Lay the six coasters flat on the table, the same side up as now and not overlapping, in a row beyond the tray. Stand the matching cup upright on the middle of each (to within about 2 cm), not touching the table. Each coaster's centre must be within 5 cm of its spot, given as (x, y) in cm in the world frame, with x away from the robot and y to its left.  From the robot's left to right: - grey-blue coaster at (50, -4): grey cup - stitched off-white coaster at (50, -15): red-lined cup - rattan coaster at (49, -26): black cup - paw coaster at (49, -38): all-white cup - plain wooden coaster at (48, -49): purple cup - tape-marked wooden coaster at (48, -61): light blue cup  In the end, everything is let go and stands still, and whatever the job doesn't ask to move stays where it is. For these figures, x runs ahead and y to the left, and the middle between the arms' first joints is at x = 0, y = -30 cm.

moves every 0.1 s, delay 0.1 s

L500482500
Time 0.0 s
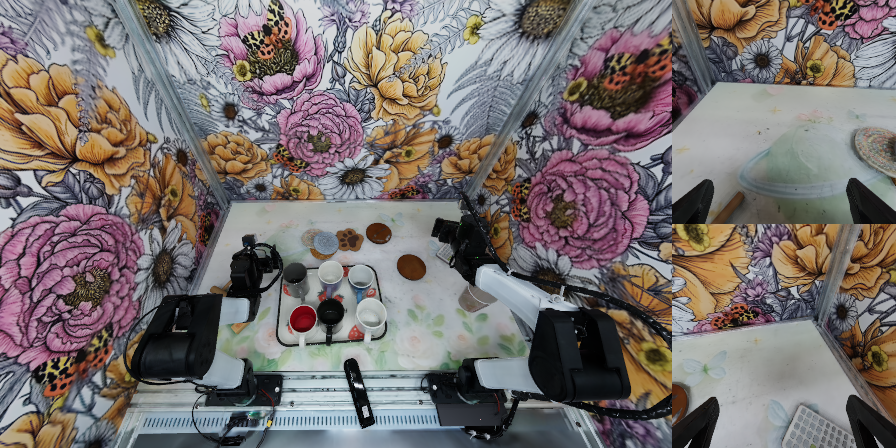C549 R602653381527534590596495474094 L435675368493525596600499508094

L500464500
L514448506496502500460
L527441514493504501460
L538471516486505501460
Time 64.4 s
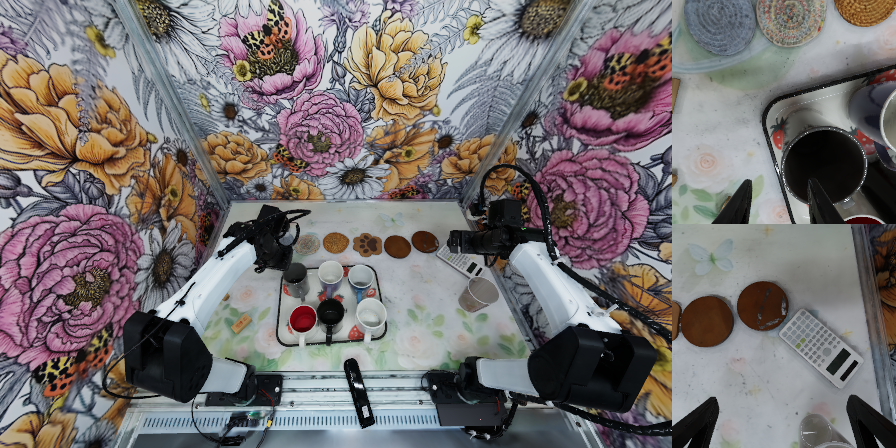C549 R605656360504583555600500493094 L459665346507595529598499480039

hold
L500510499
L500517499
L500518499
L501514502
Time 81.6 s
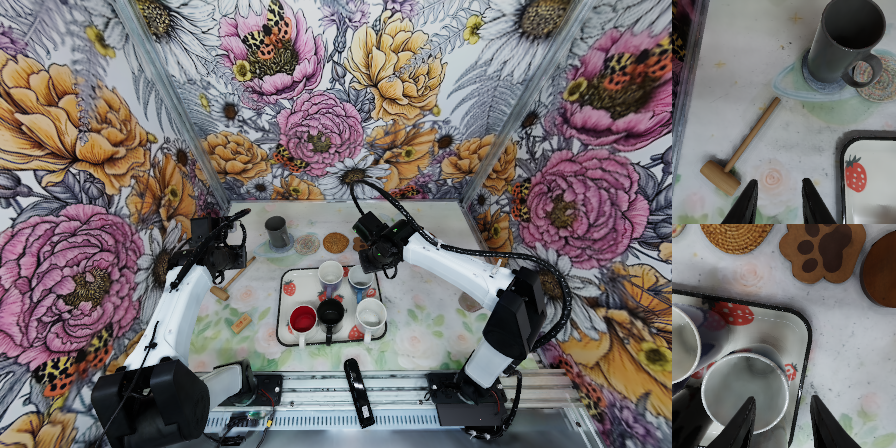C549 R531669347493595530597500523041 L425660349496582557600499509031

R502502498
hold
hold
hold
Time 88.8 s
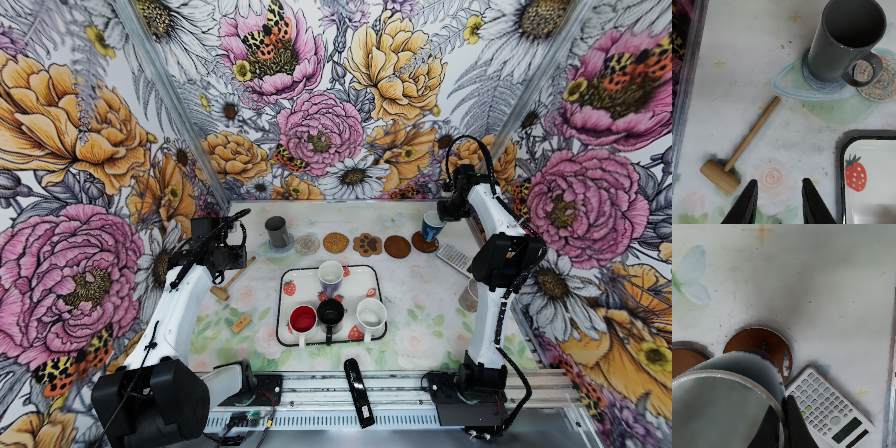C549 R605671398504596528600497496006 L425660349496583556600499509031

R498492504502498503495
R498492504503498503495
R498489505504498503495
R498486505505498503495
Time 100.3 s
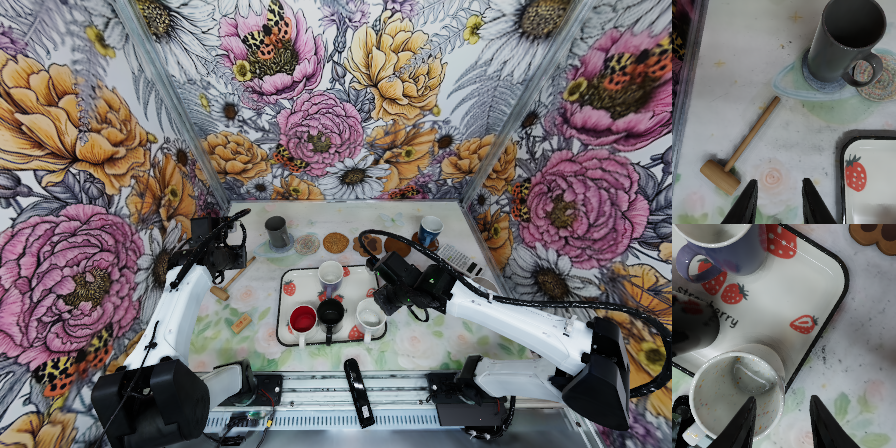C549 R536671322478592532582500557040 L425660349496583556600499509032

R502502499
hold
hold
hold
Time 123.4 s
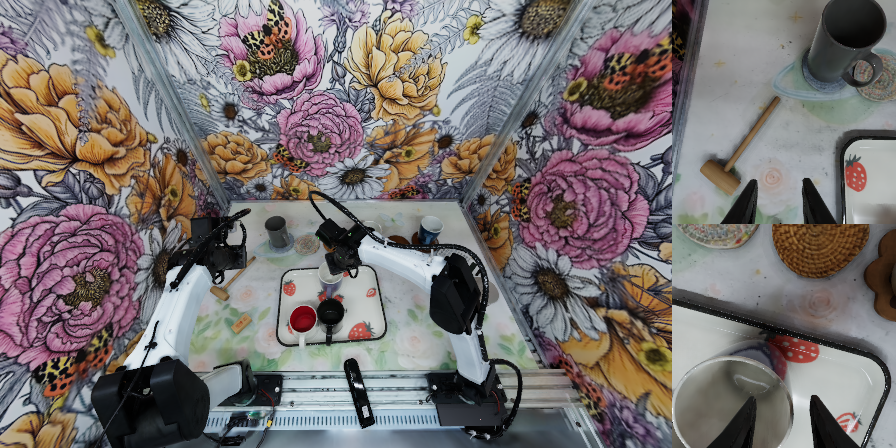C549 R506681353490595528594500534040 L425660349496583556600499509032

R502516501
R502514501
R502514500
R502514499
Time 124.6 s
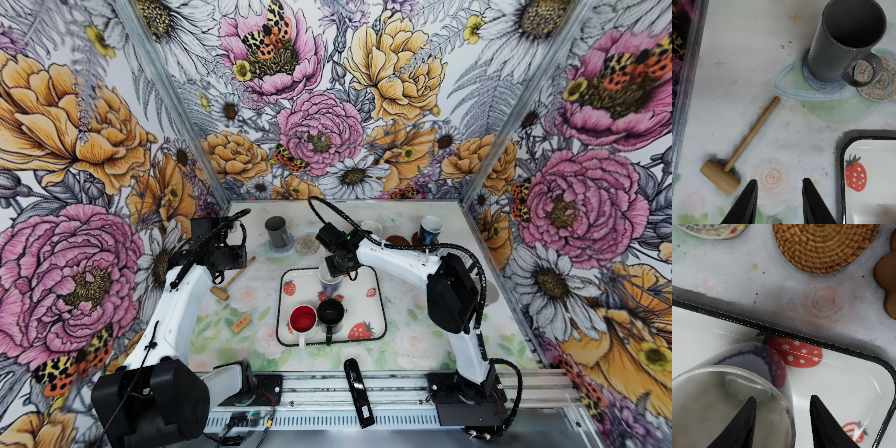C549 R506685353491596528594499535040 L425660349496583556600499509032

hold
hold
R500499499500500501460
R500499499500500501460
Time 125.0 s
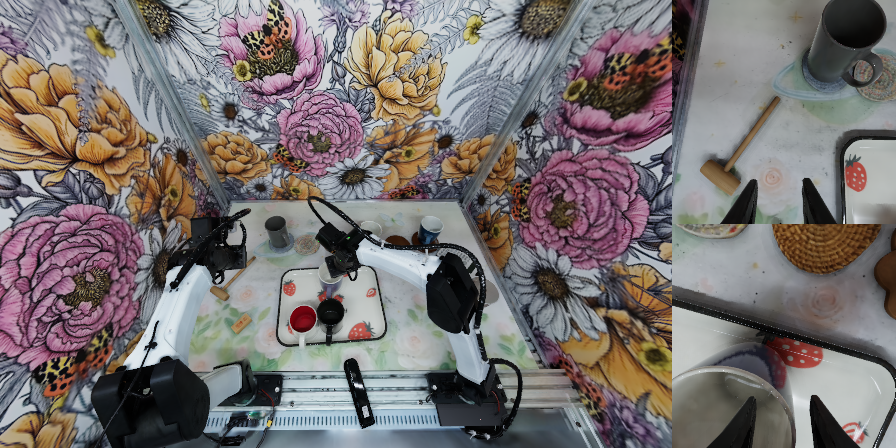C549 R506685353490596528594499535018 L425660349496583556600499509032

R500499500500500501483
R499498500
R499498499
R499498499
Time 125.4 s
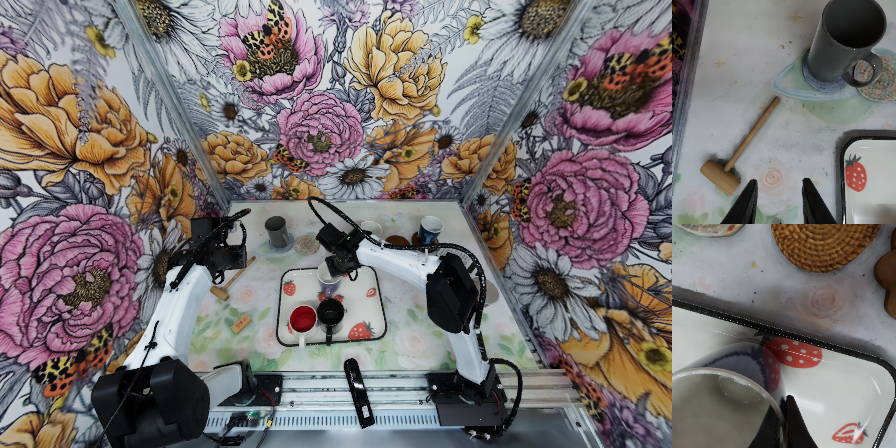C549 R506686353491596528594499535006 L425660349496583556600499509032

R500480500
R500463500
R506441503501502501496
R510422509504504502496
R523419517506507503496
R539425519505510502496
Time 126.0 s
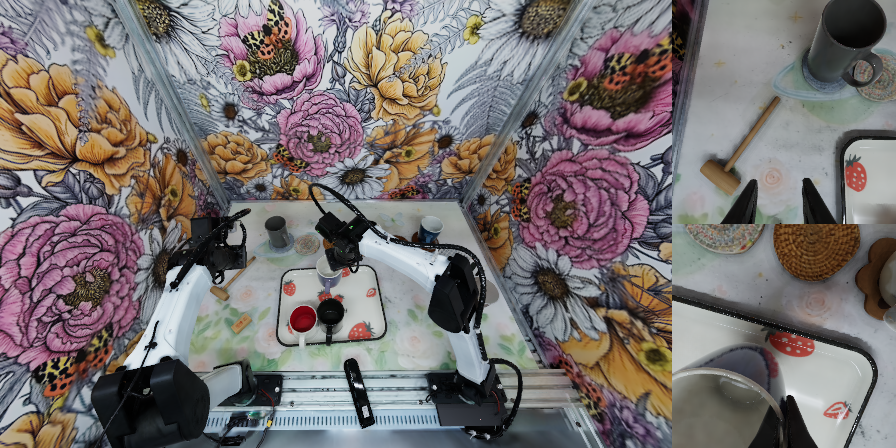C549 R506670355489595528594501533006 L425660349496583556600499509032

R549442519505512501496
R550449518506512501496
R545452517508511502496
R530456512509508503496
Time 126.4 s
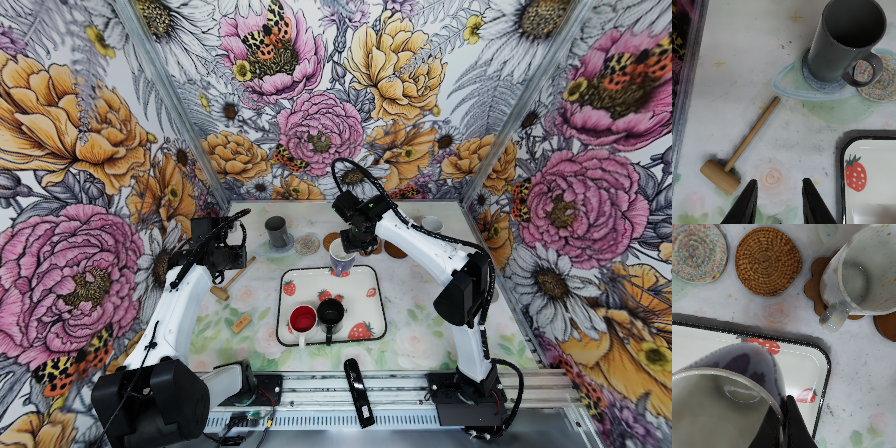C549 R521661361494596528598500521006 L425660349496583556600499509032

R530458515510508504496
R534459518511509504496
R540459521511511504496
R534464518511509504496
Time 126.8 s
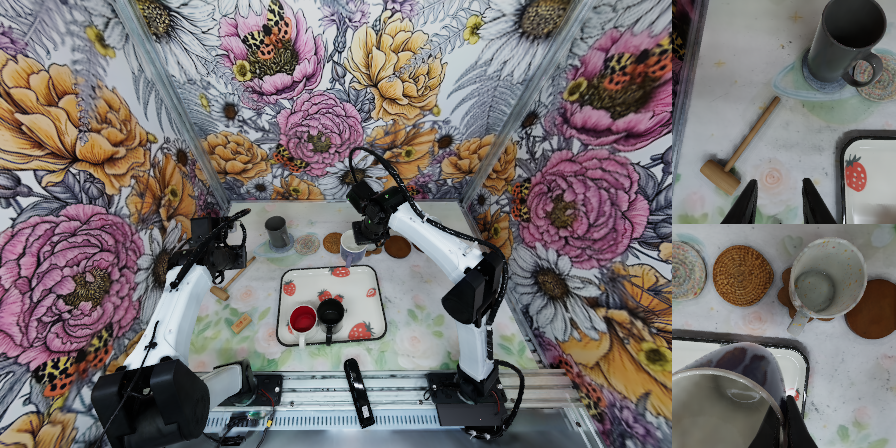C549 R530657366495595531599501513006 L425660349496583556600499509032

R534465518511509503496
R534467519511509503496
R537464523512510504496
R530465519512508503496
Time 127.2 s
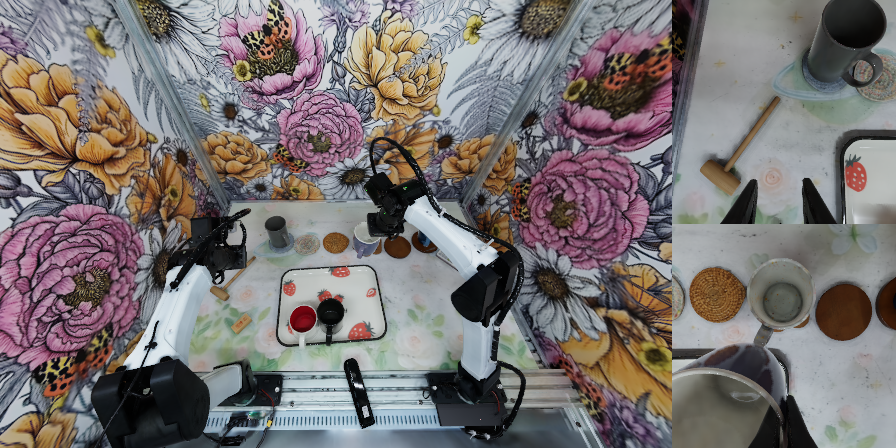C549 R540655370498594533600501503006 L425660349496583556600499509032

R532463520513509504496
R532462521514509504496
R536461523514510504496
R529463520513508503496
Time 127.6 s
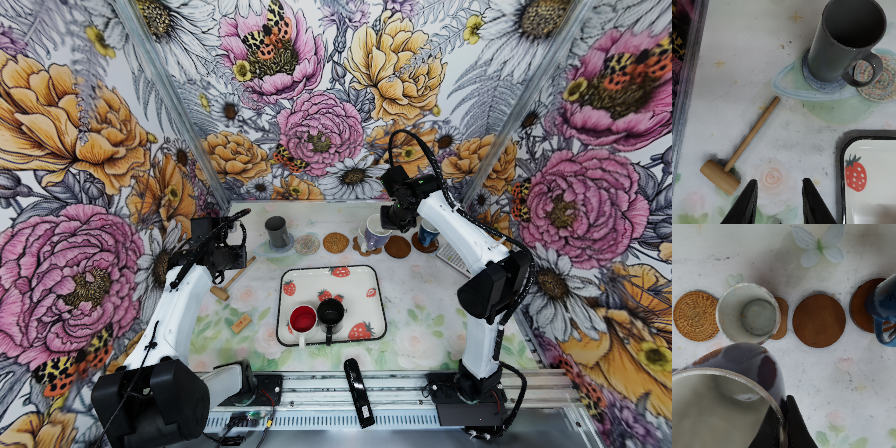C549 R551652376500593536600503494006 L425660349496583556600499509032

R531464521513508503496
R532462523514508503496
R536459527515510504496
R528459524515508504496
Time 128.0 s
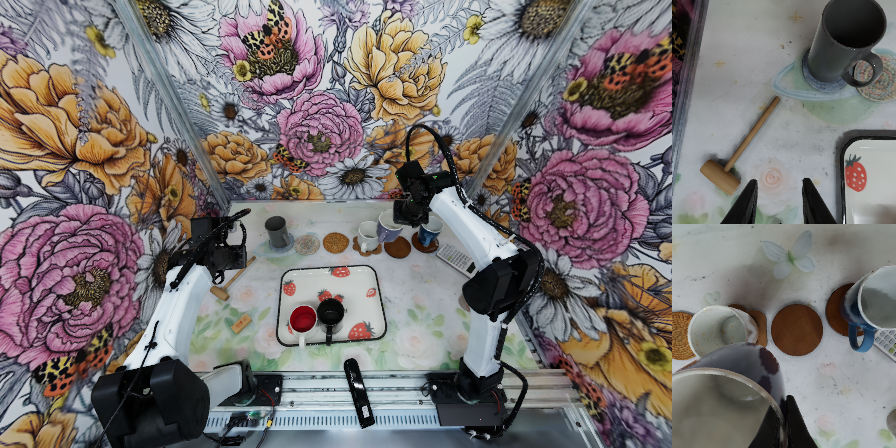C549 R562651380503593537599503484006 L425660349496583556600499509032

R527471525513508503496
R526486524509508502496
R528495526507508501496
R522510524503507501496
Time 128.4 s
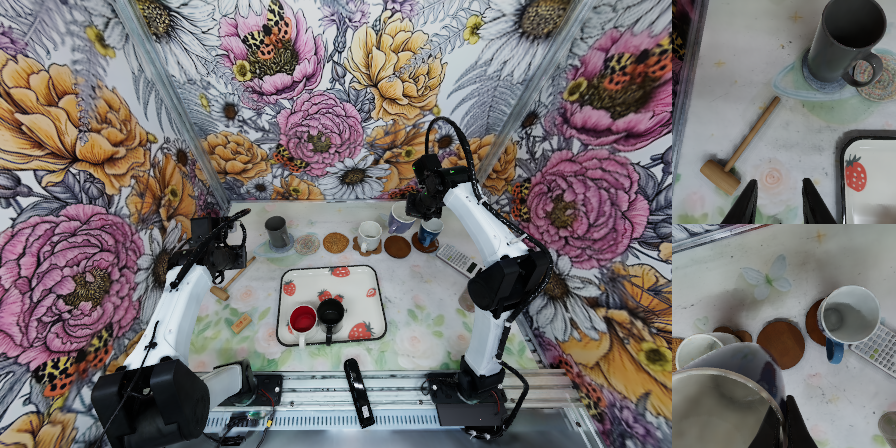C549 R571649384505592540597505476006 L425660349496583556600499509032

R516522521500505500496
R507529517499503500496
R501521513
R499519512500500500496
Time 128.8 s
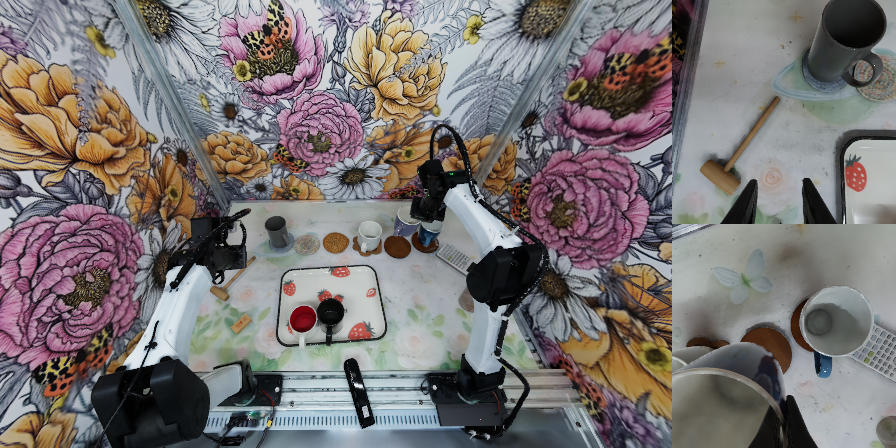C549 R577661386508594532596502471006 L425660349496583556600499509032

R498514513501500500496
R499513513501500500496
R499514510501500500496
R499512508501500500496
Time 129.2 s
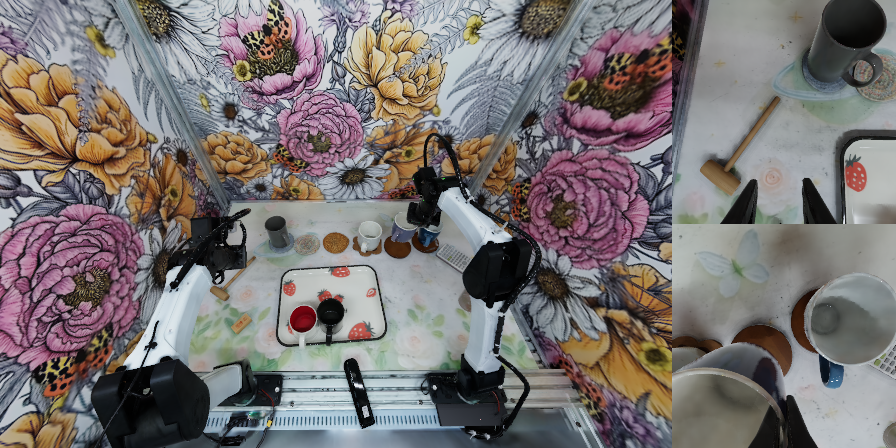C549 R576668387508596528596500471006 L425660349496583556600499509032

R499507508501500500496
R499503510
R500502510503501500496
R500501509504500500496
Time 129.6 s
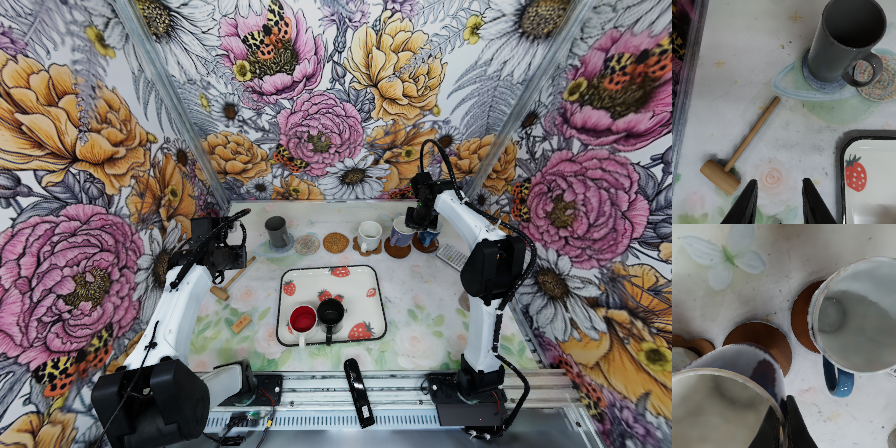C549 R576672387508596526596500471006 L425660349496583556600499509032

R500502508503500500496
R500503508
R499499508503500500496
R499497508504500500496
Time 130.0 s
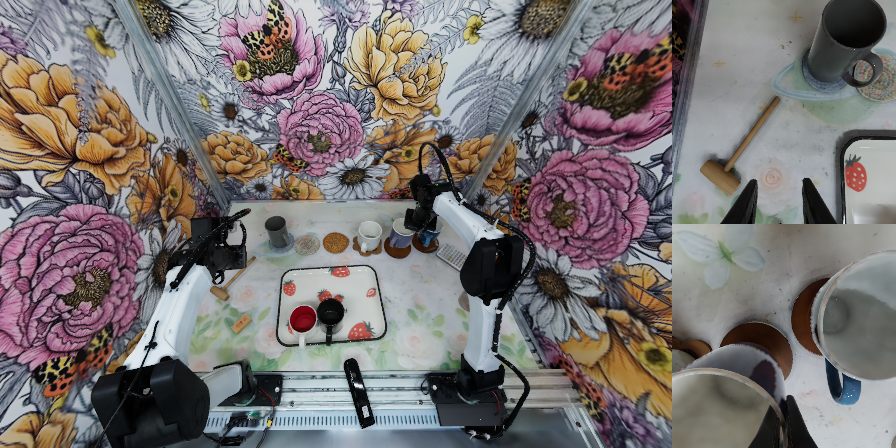C549 R576674387508596525596499471006 L425660349496583556600499509032

R500496508503500500496
R500495507503501500496
R500494508504501500496
R500493507504500500496
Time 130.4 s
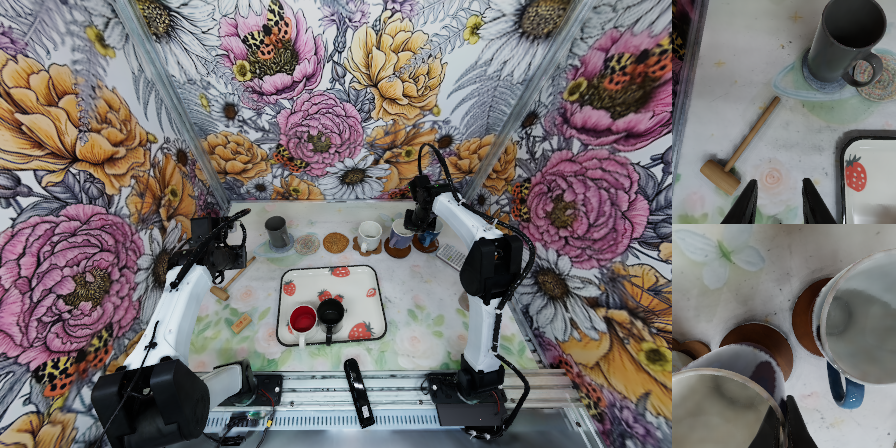C549 R576675387508596525596499471006 L425660349496583556600499509032

R500493507504501500496
R500494506503501500496
R500494505
R501495504
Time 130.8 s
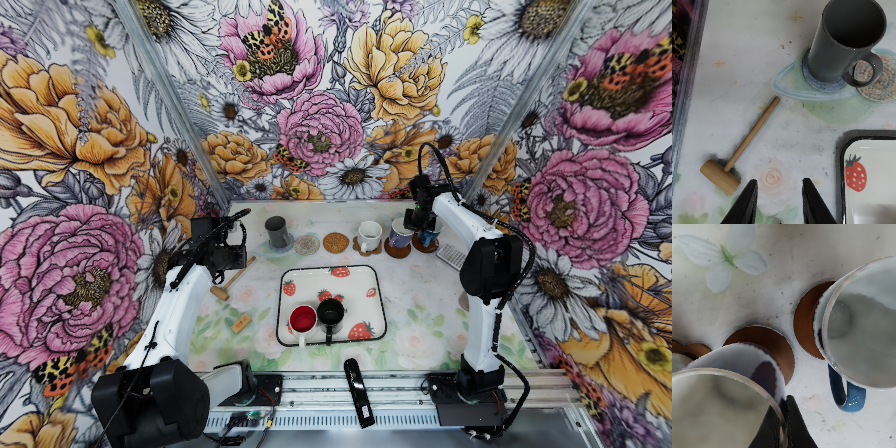C549 R576675388508596526596500471006 L425660349496583556600499509032

R501495503
R501497502
R501498501
R501498501
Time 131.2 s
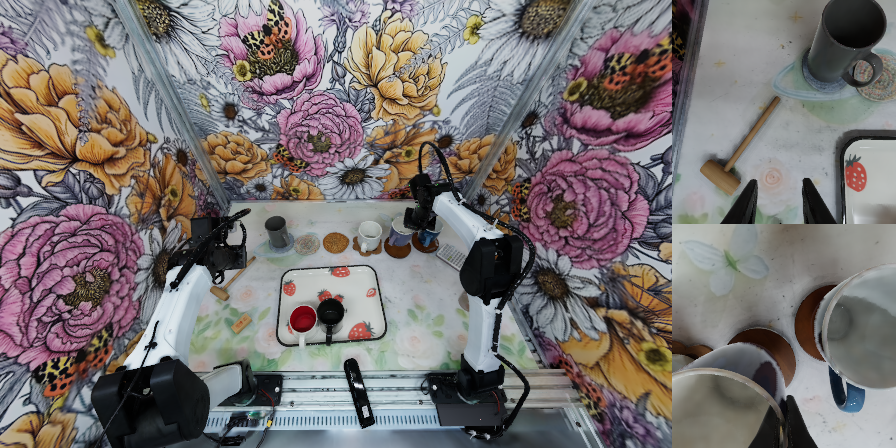C549 R576674389508596528596501471006 L425660349496583556600499509032

hold
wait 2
R501508500501500500496
R501514501
R501517500502500500496
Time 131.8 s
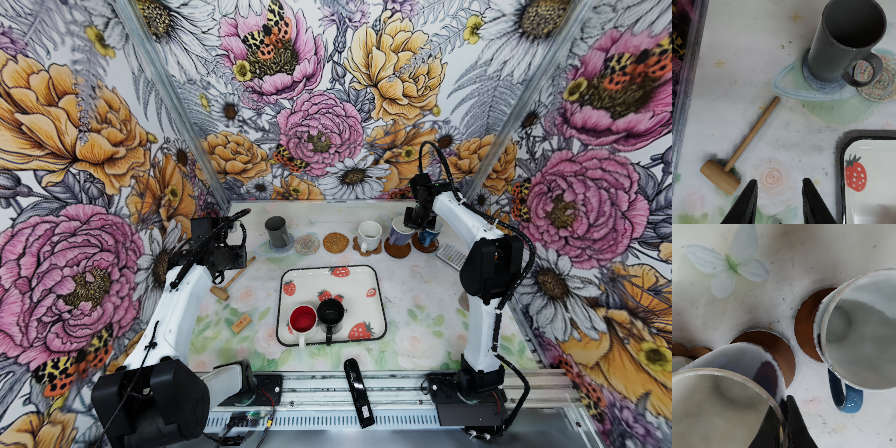C549 R576674390508595529596501471006 L425660349496583556600499509032

R501518498
R501514498
R500509499
R500506500
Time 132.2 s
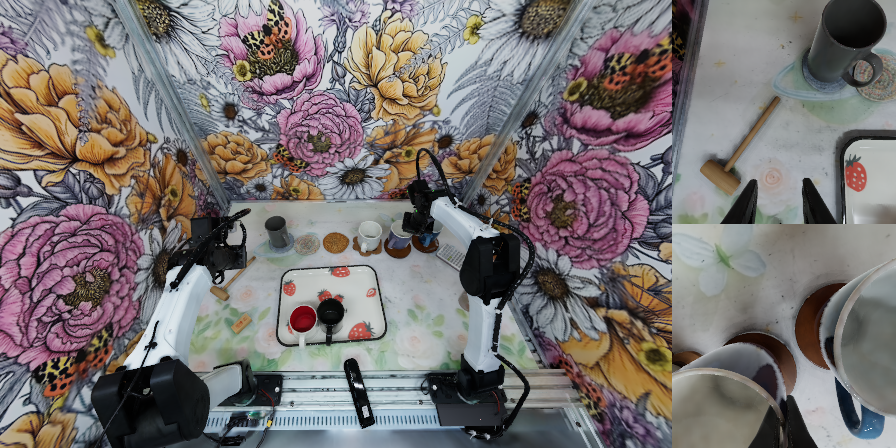C549 R576680390508595528596500471006 L425660349496583556600499509032

R500506498
R501506495500500500496
R501506491498500500496
R502504491
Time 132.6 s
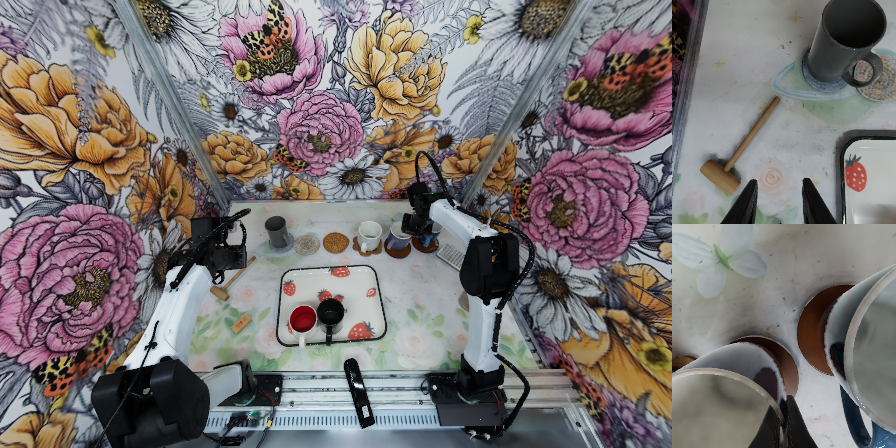C549 R576682390508595529596500471006 L425660349496583556600499509032

R501502492
R501502492
R501501493
R501501493
R501501493
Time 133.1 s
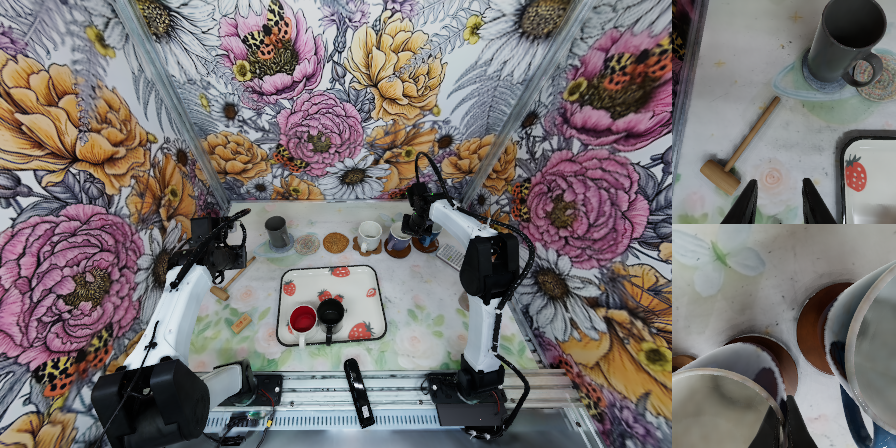C549 R576683389508596528596500471006 L425660349496583556600499509032

R501500494
R500499495
R500499495
R500499496
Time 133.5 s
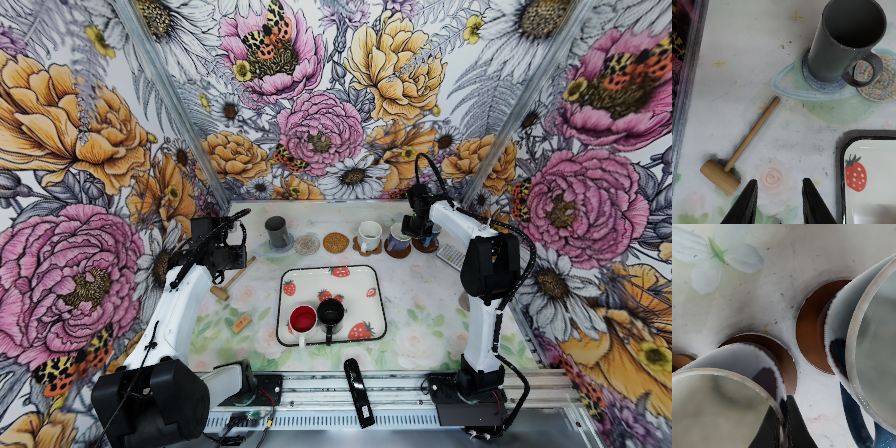C549 R576683389508595529596500471006 L425660349496583556600499509032

R500499496
R500499497
R500499497
R500499497
R500499498
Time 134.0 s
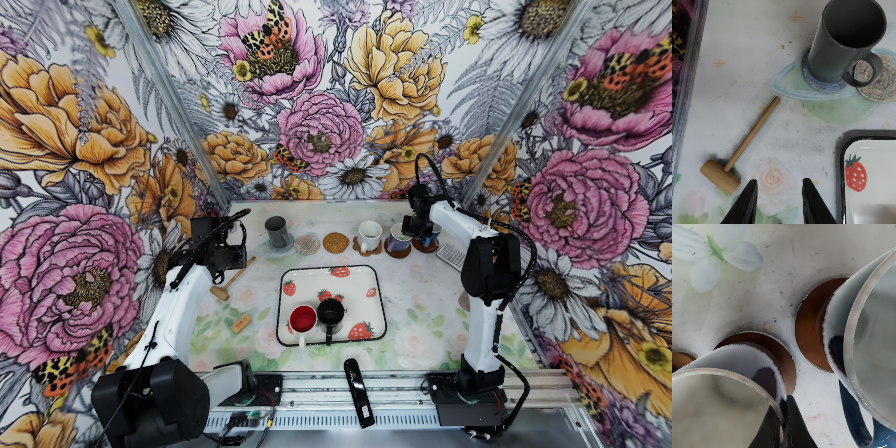C549 R576683388508596528596500471006 L425660349496583556600499509032

hold
hold
hold
R500498501501500500528
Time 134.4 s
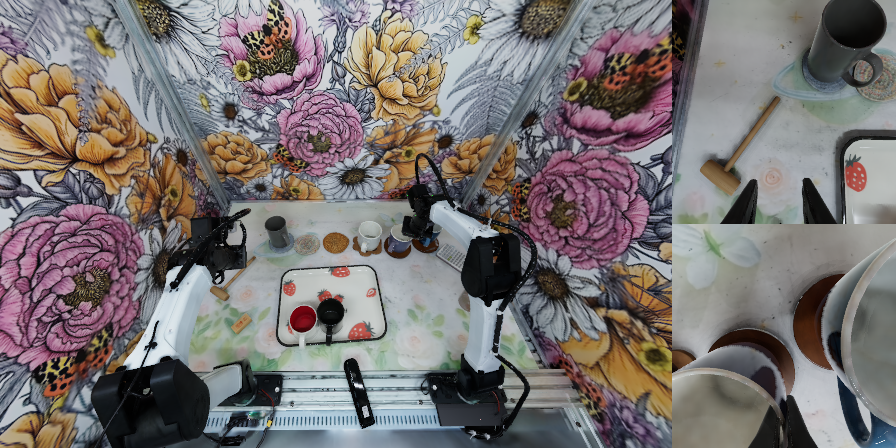C549 R576683388509596527596500471006 L425660349496583556600499509032

R499496501501500500528
R500497501501500500520
R500502501
R500506501
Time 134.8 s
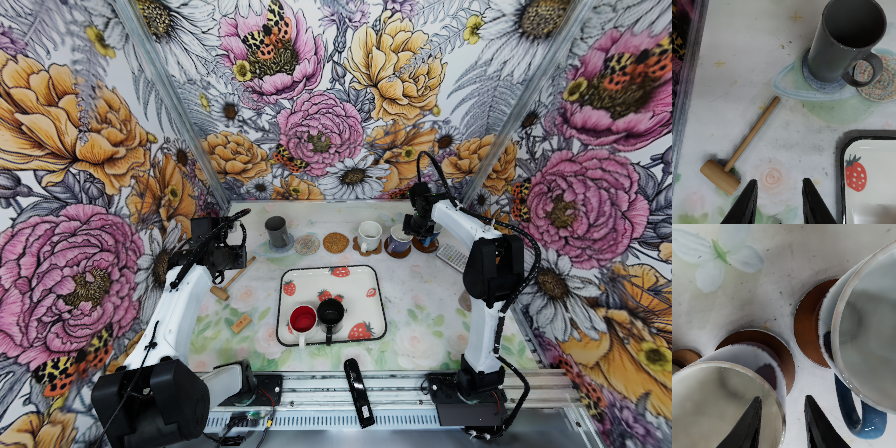C549 R576681388508595529596501471032 L425660349496583556600499509032

R500508500
R500507500
R500507500
R500507500
R500507500
R500507500
R500507500
R500507500
R501507500
R501507500
R500506500
R500506500
R500504500
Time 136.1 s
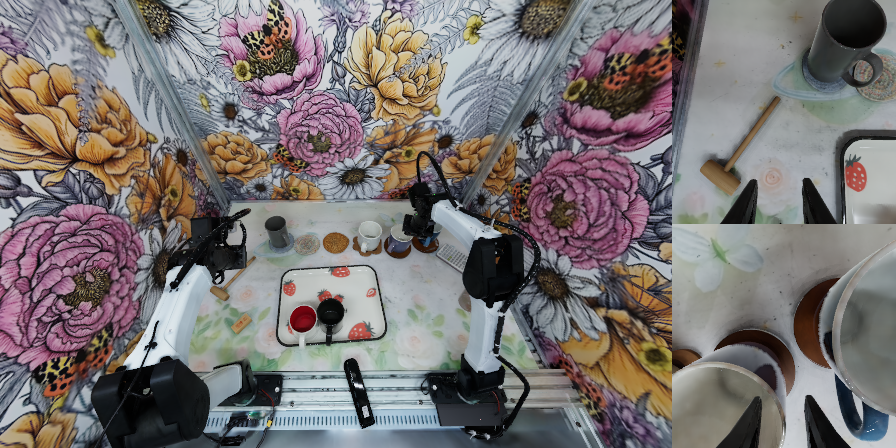C549 R576682388508596528596500471032 L425660349496583556600499509032

hold
hold
hold
R499485497 L514502494499506501508
R499470494 L528503489499511501508
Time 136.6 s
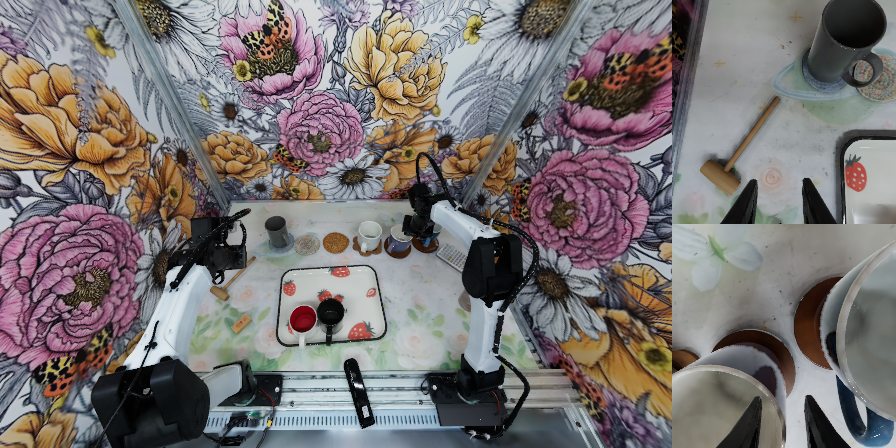C549 R576682388508596528596500471032 L425660349496583556600499508035

R499466493 L530504486499512501500
R504455490503499500500 L534504482498515501500
R508451483504498499500 L535505481498516501500
R511444478505497499500 L540507480497518501500
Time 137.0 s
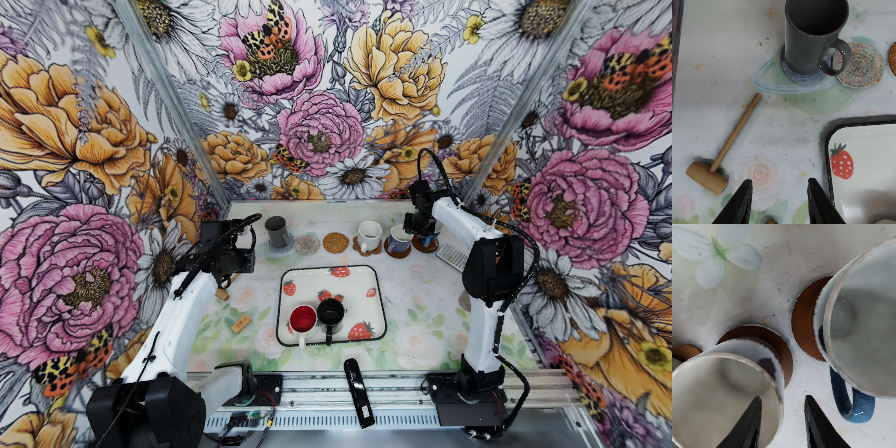C549 R577677386509596526596500471032 L435660346502582557600501495039

R519446473509494499500 L542508479497519500500
R529457469510492498500 L541507479497518500500
R536470466511491497500 L540507479496518500500
R525476482511492498500 L529507483497514500500
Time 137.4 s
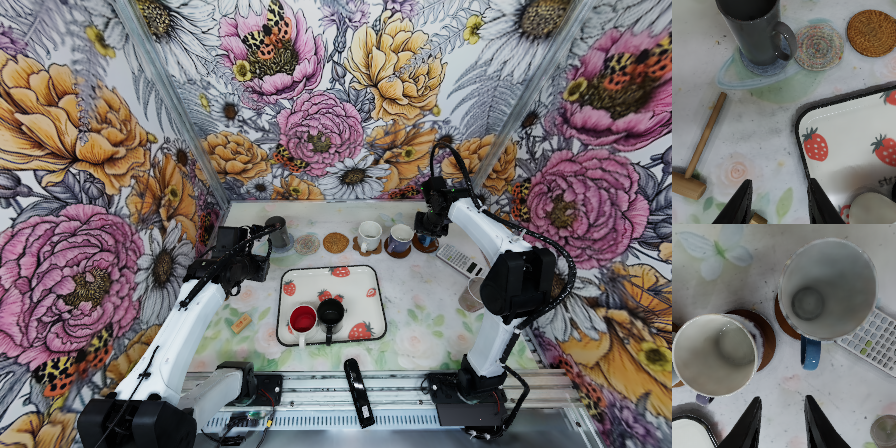C549 R585667375509594532597500474032 L448661341512583554597501477039

R521476487513490499500 L528507483497514500500
R522475488515489499500 L530508481497514500500
R526476480515488499500 L538507479497517500500
R521474487514490499500 L529506483497513500500
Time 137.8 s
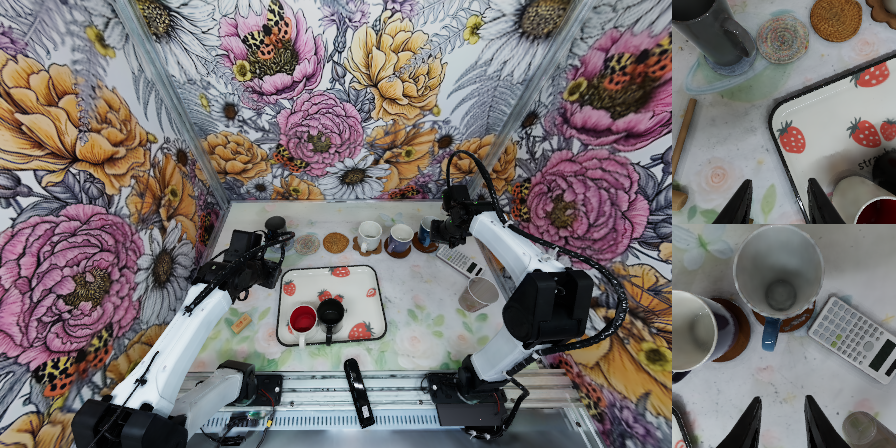C549 R594665367508592538598500479032 L458662337519584551593501463039

R520472489515489498500 L528506483497513500500
R521475488515488498500 L530507482497514501500
R525477479515487498500 L537508479497517501500
R519476487514489498500 L526508483497512501500
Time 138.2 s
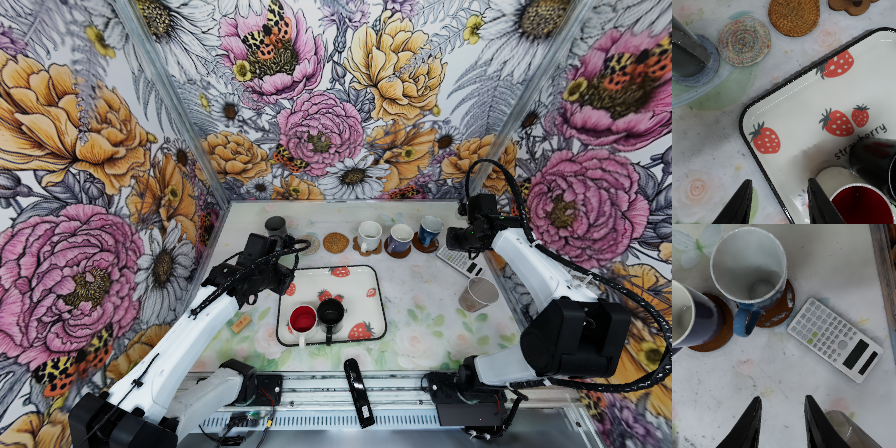C549 R603662361507588547599501484032 L468663333526584547586501449039

R506477498512490498500 L526509483496512501500
R495482507509491499500 L530510482496514501500
R493488506506493500500 L536510480496516501500
R495489504505495500500 L535510482496516501500
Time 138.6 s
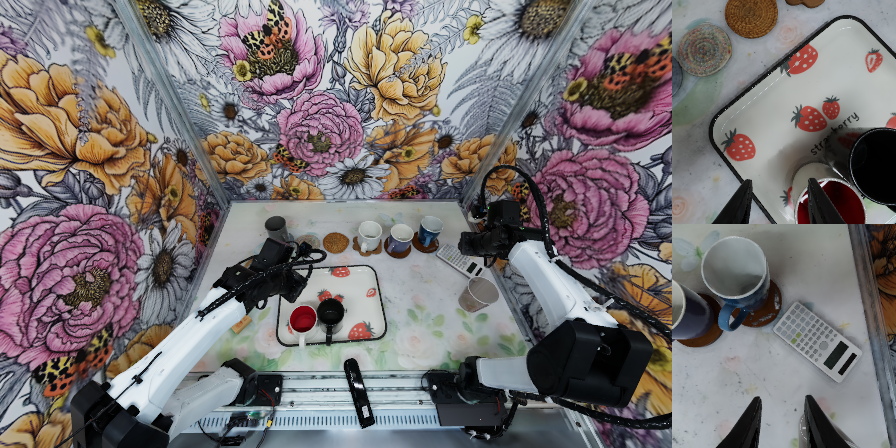C549 R606659359505585552599501489032 L478664328532586540577501437039

R496489504505496500500 L530508485497513501500
R497490503505497500500 L527505489498511500500
R498491502504498499500 L524502491499510499500
R499493501 L520499494500508498500
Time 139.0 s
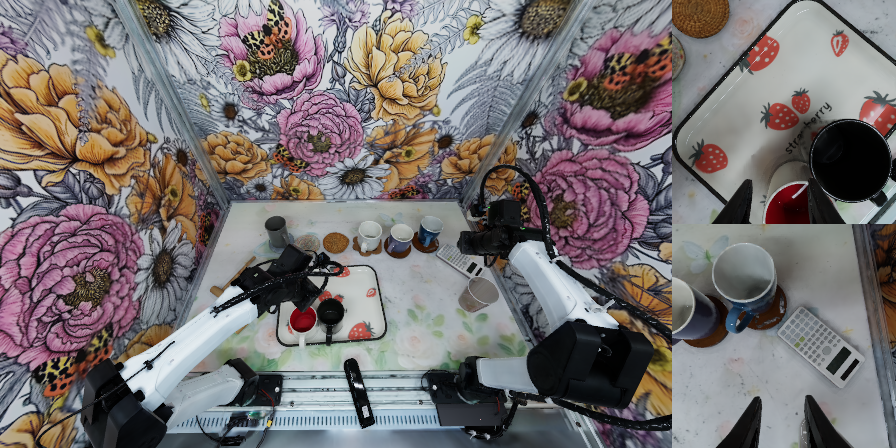C549 R605657360503583555600501492032 L486668324535588533569500427039

R500497500 L517497496501507498500
L515499498501506498500
L513501499501505498500
L511503499501504498500
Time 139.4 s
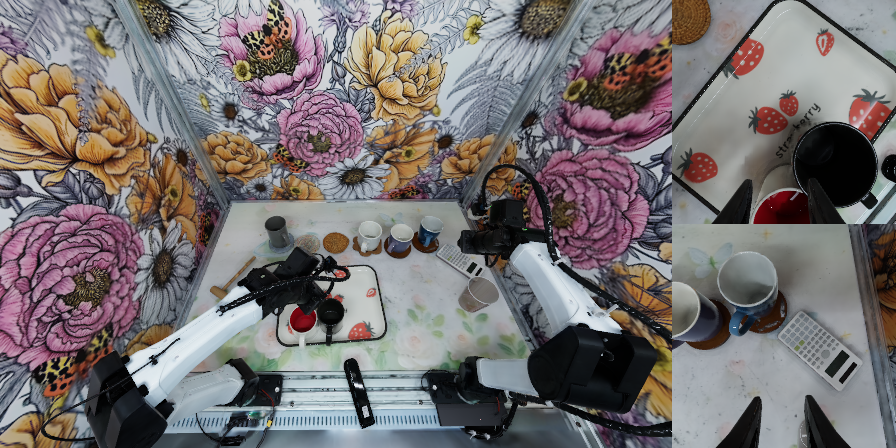C549 R605656360504583556600501493032 L489668323536588532566500425039

L510505498500504499500
L509508497500504499500
L507509496499504500500
L505508496499503500500
